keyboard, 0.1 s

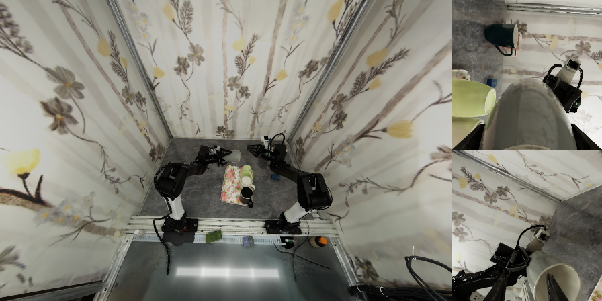R 166 612 547, -90 -1 44, 17 91 37, 39. L 36 682 531, 96 10 27, 7 -99 10, 76. Camera 877, 1 76 65, 100 -2 0

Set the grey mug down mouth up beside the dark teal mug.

R> a4 f2 s2 L> d2 f2 w2 k1 l1 x41
